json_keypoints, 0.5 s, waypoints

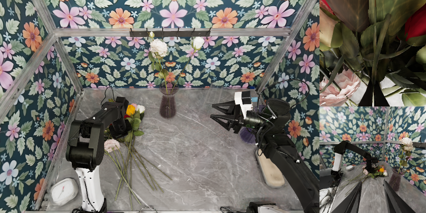R 293 -135 353, 30 95 0, 95 -30 -1, 47. L 381 256 30, 4 0 -100, 46 -89 2, 2. Camera -119 61 886, 63 0 -77, 0 -100 0
{"right": {"points": [256.2, -249.4, 353.1, 260.9, -124.9, 353.2, 324.4, -145.2, 352.2]}, "left": {"points": [375.7, 255.2, 150.4, 386.1, 245.9, 30.7, 375.8, 265.7, 30.3]}}

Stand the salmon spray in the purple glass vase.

{"right": {"points": [255.9, -249.3, 352.4, 261.9, -125.0, 352.1, 324.2, -145.4, 351.2]}, "left": {"points": [374.4, 255.3, 155.1, 385.6, 247.5, 35.5, 376.2, 265.7, 35.1]}}
